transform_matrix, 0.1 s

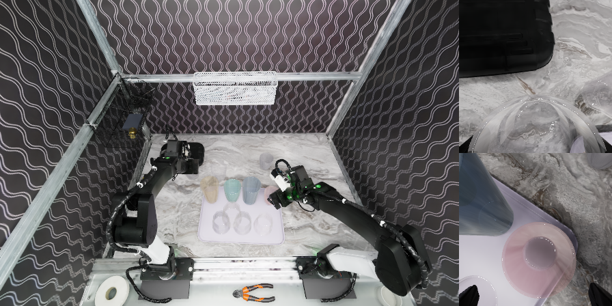R 267 -150 113, 41 34 -85, 55 -83 -6, 89. L 409 255 128, 54 -15 -83, -9 -99 12, 83. Camera -123 58 881, 63 0 -77, -1 -100 -1
right matrix: 0.727 0.552 0.408 0.267 0.442 -0.831 0.337 -0.150 0.525 -0.065 -0.849 0.113; gripper: 0.089
left matrix: 0.835 -0.085 0.543 0.409 -0.005 -0.989 -0.147 0.255 0.550 0.119 -0.827 0.128; gripper: 0.083

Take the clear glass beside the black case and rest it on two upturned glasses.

right matrix: 0.813 0.477 0.334 0.247 0.284 -0.826 0.488 -0.149 0.508 -0.302 -0.807 0.143; gripper: 0.094
left matrix: 0.828 -0.069 0.556 0.401 0.127 -0.943 -0.306 0.228 0.546 0.324 -0.773 0.175; gripper: 0.078
